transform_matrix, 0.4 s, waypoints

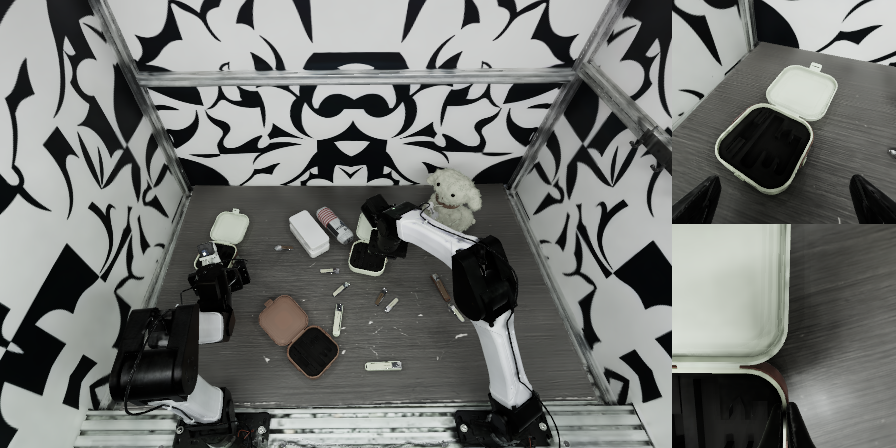R 448 -95 41, 29 -11 -95, -24 -97 4, 2. L 381 370 80, 88 25 -40, 30 -95 5, 90. Camera -122 67 885, 63 -1 -78, -1 -100 1
right matrix: 0.926 -0.241 0.292 0.448 -0.218 -0.970 -0.109 -0.095 0.310 0.037 -0.950 0.041; gripper: 0.002
left matrix: 0.371 0.296 0.880 0.381 0.160 -0.954 0.254 0.370 0.915 0.046 -0.401 0.080; gripper: 0.090

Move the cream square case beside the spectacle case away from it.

right matrix: 0.935 -0.114 0.335 0.432 -0.106 -0.993 -0.044 -0.155 0.338 0.005 -0.941 0.083; gripper: 0.000
